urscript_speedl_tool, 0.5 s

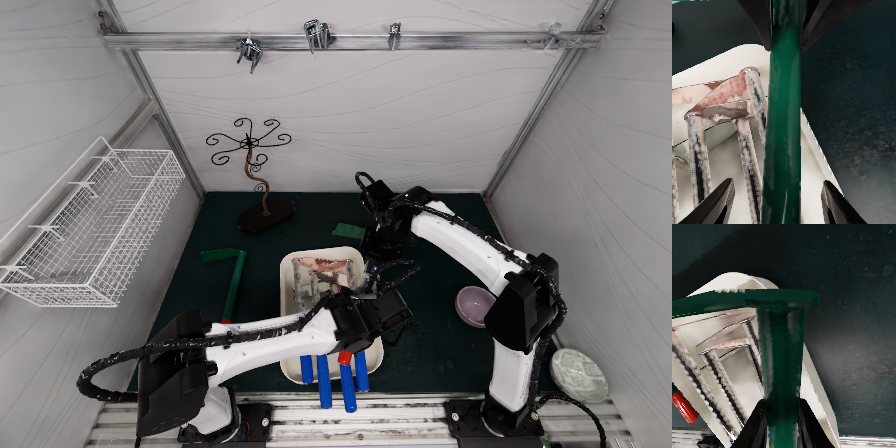R 97 620 398, -22 97 9, 93 24 -28, 23. L 59 638 293, 9 73 68, 95 16 -28, 61. Camera 794, 0 77 64, 100 0 0

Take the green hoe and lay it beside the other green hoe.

speedl(in_tool([0.001, -0.001, -0.002, 0.00, 0.01, 0.00]), a=5) # right
rq_move(238) # right
speedl(in_tool([-0.002, -0.002, 0.000, 0.01, 0.00, 0.01]), a=5) # left
rq_move(98) # left
